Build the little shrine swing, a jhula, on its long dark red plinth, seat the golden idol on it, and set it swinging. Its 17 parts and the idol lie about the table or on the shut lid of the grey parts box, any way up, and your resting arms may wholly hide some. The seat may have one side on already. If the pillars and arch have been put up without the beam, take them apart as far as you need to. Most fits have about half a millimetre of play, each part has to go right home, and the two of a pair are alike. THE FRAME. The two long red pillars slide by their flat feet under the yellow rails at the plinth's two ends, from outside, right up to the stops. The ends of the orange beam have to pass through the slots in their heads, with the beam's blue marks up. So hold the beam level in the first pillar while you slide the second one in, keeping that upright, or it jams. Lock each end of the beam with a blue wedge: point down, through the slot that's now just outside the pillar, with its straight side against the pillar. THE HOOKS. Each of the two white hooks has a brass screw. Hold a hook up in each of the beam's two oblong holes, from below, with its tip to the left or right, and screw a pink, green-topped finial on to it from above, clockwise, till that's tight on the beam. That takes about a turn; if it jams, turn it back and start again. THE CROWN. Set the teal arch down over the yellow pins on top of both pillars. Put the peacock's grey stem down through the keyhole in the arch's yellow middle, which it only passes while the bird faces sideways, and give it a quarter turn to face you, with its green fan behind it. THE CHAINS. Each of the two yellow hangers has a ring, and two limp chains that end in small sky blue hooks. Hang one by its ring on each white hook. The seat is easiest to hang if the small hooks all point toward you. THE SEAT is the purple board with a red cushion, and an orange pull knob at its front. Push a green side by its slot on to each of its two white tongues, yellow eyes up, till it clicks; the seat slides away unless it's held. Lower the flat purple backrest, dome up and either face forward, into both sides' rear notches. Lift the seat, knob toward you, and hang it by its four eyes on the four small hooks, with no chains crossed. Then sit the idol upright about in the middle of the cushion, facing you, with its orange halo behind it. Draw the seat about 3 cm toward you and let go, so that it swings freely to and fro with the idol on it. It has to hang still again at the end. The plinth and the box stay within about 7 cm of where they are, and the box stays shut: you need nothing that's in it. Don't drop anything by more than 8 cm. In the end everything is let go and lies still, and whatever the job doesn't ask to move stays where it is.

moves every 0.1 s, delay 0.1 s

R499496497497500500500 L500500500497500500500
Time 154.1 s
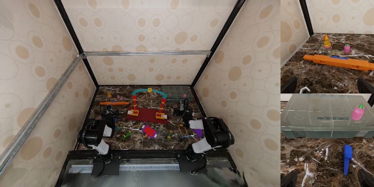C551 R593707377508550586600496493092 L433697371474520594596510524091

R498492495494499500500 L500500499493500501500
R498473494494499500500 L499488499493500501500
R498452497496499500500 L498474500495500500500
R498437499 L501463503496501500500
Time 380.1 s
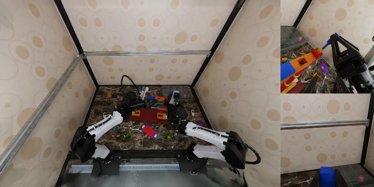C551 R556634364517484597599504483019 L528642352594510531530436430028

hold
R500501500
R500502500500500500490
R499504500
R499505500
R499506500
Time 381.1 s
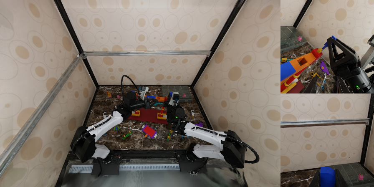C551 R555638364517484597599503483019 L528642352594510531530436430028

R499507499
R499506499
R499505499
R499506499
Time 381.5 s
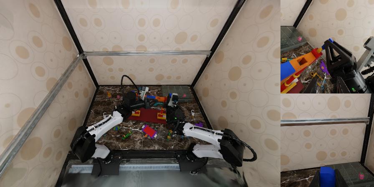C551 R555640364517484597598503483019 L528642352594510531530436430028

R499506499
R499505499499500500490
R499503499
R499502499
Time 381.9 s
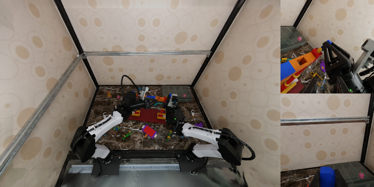C551 R555642364518484597598503483019 L528642352594510531530436430028

R499501499
hold
hold
hold
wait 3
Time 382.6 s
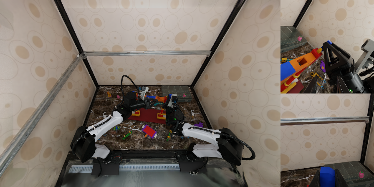C551 R555642364518484597598503482019 L528642352594510531530436430028

R499503500499500499490
R500506500
R499513501496501496490
R499521502494501494490
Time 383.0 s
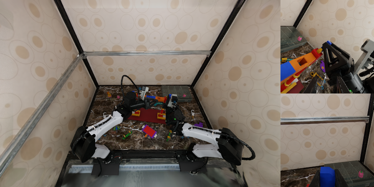C551 R555643364518485597598502482019 L528642352594510531530436430028

R498527503492502491490
R498534504489502489490
R498535504489502488490
R498540505488503487490
R498544505486503485490
R498547505485503484490
R498548505485503484490
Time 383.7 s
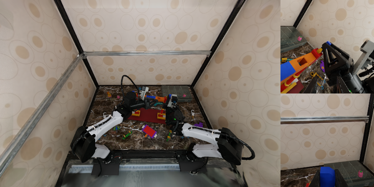C551 R555643364518485597598502482019 L528642352594510531530436430028

R498550506484503484490
R498552506484503483490
R498551505484503484490
R498550505485503484490
R498546505486503486490
R497543505487502487490
R498543505487502487490
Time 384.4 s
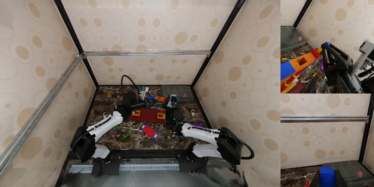C551 R555644364518485597598500482019 L528642352594510531530436430028

R498543505487502487490
R498543505487502487490
R498544505486502487490
R498544505486502487490
R498543505487502487490
R498543505487502487490
R498543505487502487490
R498543505487502487490
R497527504491501491490
R496510503496500496490
R497499502500499499490
R499489500503499502490
R499485500504499503514
R499481499505498504510
R499482499505499504506
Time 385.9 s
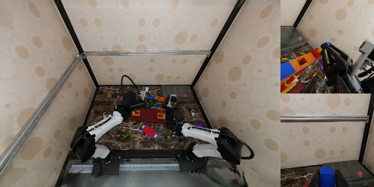C551 R555644364519485597598501481029 L528642352594510531530436430028

R498482500505498504500
R501490498503499503500
R504497495502501502500
R505498488502502502500
R506498482502503503500
R504500471501503502500
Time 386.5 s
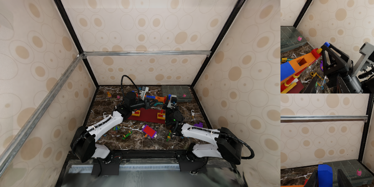C551 R554645361519485597598501481029 L528642352594510531530436430028

R504502464500504501500
R504507466496503495500
R506510474493504489500
R513500487492503489511
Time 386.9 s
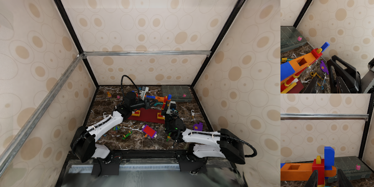C551 R552647350516488598599497484031 L528642352594510531530436430028

R516493496492502489511
R522495497491502488514
R523497497490502489508
R525504495489502488512
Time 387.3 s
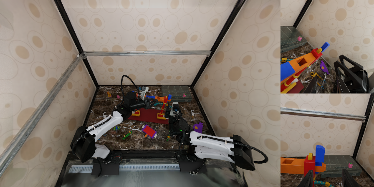C551 R558644348516492598598489483046 L528642352594510531530436430028

R527507493488502488509
R530511490488502488512
R533512489488502488508
R536514486488503488508
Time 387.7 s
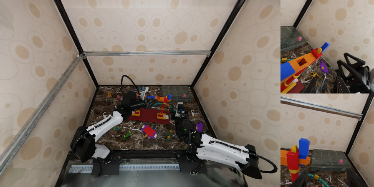C551 R569646343518501598596477483062 L528642352594510531530436430028

R538516484488503489505
R538517482488503490500
R540518480488502491500
R532518485489501494500
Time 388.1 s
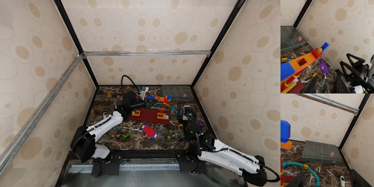C551 R579649338519508598594470484066 L528642352594510531530436430028

R525520491489499496500
R510530513487499498500
R498539532485498500500
R497549547482499502500
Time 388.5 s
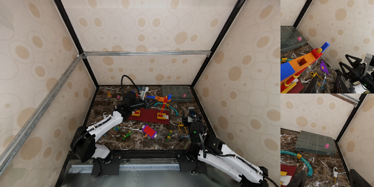C551 R587657339524519595592465484066 L528642352594510531530436430028

R496555554481497504500
R508551551485497509500
R516545547489497513500
R526542540493498516500
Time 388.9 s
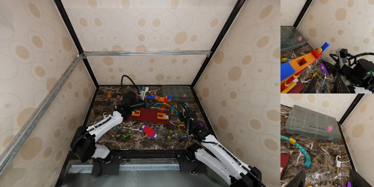C551 R595683355530548583593465487066 L528642352594510531530436430028

R530540537495498517500
R535540529497499518500
R539540523499499519500
R544539512501501520500
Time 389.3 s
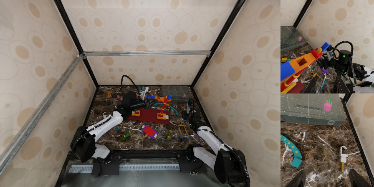C551 R609699360527562574596479483066 L528642352594510531530436430028

R547537506503502520500
R539531499502503515500
R531525495500504510500
R515510499502501504500
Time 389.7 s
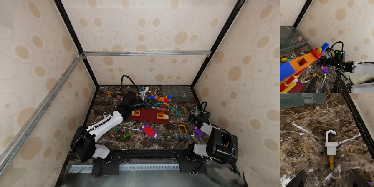C551 R625714356522571566596497471066 L528642352594510531530436430028

R506501503503499501500
R503496505504498499500
R503496504503498499500
R503497503503498499500
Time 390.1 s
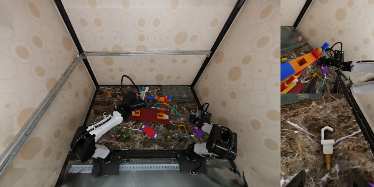C551 R625715357520571567596499472066 L528642352594510531530436430028

R504497503
R503498502
hold
hold
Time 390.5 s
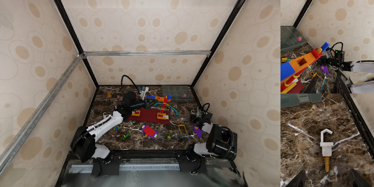C551 R626714357520570569596499473066 L528642352594510531530436430028

hold
hold
hold
R504495510503500499500
R509489520507500497500
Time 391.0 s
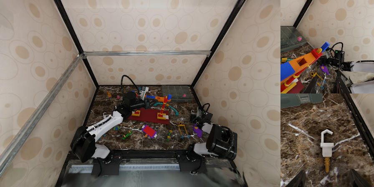C551 R626714358520569569596499474066 L528642352594510531530436430028

R511495525508500498500
R512498530508500499500
R509501530507499499500
R506500527506499499500
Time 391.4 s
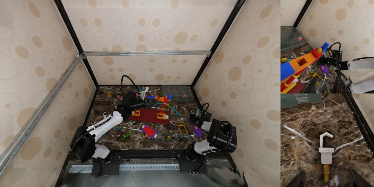C551 R628719362519569570597499474066 L528642352594510531530436430028

R504495522506499499500
R505495517505500499500
R504496514504500499500
R503499512
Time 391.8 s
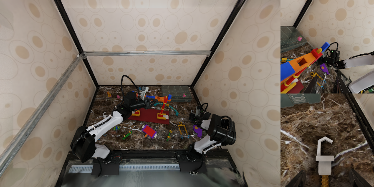C551 R629721364519568571597499475066 L528642352594510531530436430028

R502500510502501500500
R502498510
R502498509501501500500
R501500508
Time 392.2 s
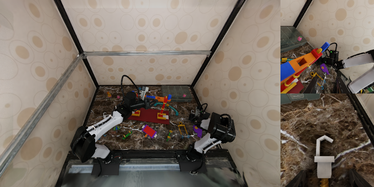C551 R629723365519568571597499475066 L528642352594510531530436430028

R501500507501501501500
R501500506
R500500505
R500500504
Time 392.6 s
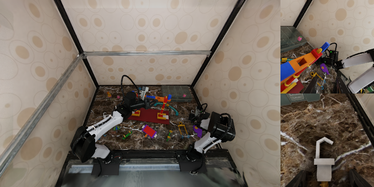C551 R629723366519567571597499475066 L528642352594510531530436430028

R500500504
R500500504
R500500503
hold
hold
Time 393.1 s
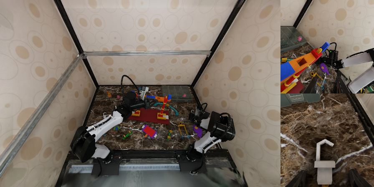C551 R629723366518568571597501475066 L528642352594510531530436430028

hold
hold
hold
hold
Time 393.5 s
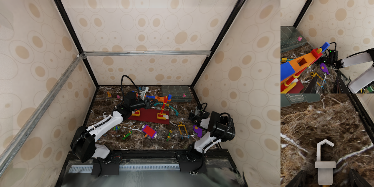C551 R629724367519568571597501474066 L528642352594510531530436430028

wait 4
R500500500499500499460
R500500500499500499460
R500500499499499499462
R500500499500499500482
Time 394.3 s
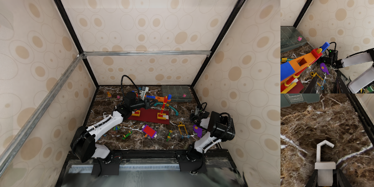C551 R629723367519568571596500474020 L528642352594510531530436430028

R500500499500500500490
R500500499500499500490
R500500499500499500490
hold
R498500500
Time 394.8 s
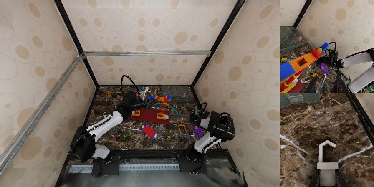C551 R629723367519568571597500474020 L528642352594510531530436430028

R498500500
R498500499
hold
R498500500
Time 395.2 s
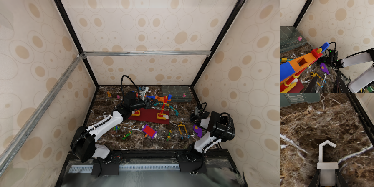C551 R629723367519568571597500474020 L528642352594510531530436430028

R498500500
R498501500
hold
R497498496498500502490 L499505495496496496500
R495495493496500503490 L497509489492491492500
R488487490494499506490 L495526476482489487488
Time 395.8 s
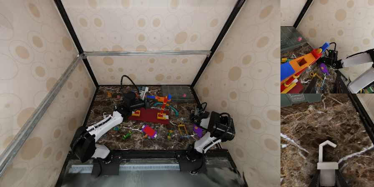C551 R628723365517571569597501475020 L527644350593509535531432434025

R483480490493499509490 L496536465474488484488
R475475488492499514490 L497547466473490484493
R466474487491499518490 L497552472475491485500
R454478481487498523490 L496553483483493487500
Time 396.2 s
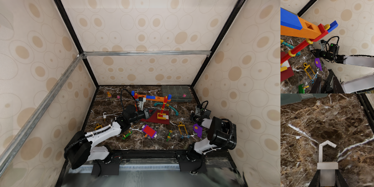C551 R621715361507577564597510478020 L526662337592510539528415455016

R447481476484498527490 L496551487489496489500
R442479473482499530490 L494549490493497492500
R438476471481499532490 L491547488495499494500
R432471469480499535490 L494533490496500496500
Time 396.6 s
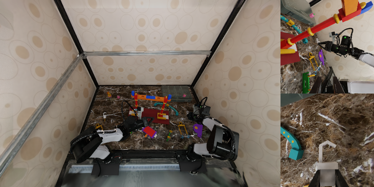C551 R604708355482584552592532479020 L523682333590513541528410466016

R428467468479499537490 L498523494496500498500
R426464469478498538490 L501507497498500498500
R426462470478498539490 L501503496
R426461471477498539490 L500505496
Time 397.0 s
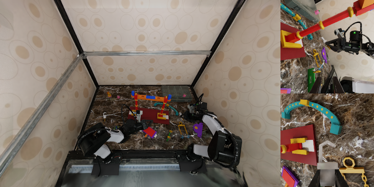C551 R585699349456582537580554476020 L523684333590511541526409467016

R426460472478498539490 L500507496
R426461474478497539490 L500507496
R427463476479497540490 L500508496
R430462478480497539490 L499508496
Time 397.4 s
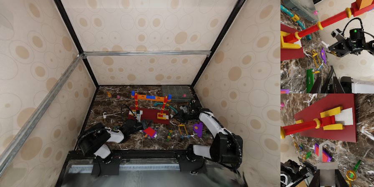C551 R560689340425564516556575466020 L523684333591511541526409467016

R431461478481496538490 L499508497
R441466479482496532490 L499505498
R449470483484496527490 L500502500
R467478492488499518490
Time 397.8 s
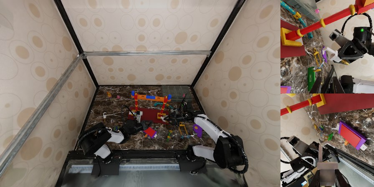C551 R543682333410544504538581456020 L523686332591512541526409469016

R479486497491500511490
R490489502496501506490
R494492502498500504490
R496494500499499504490
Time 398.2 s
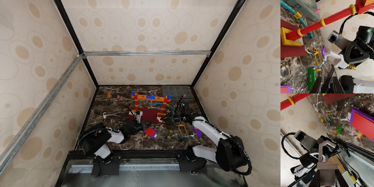C551 R539680332408538502532580449020 L523686332591512541526409469016

R497495500500499503490
R497495500501499503490
R497496500501499503490
R497496500
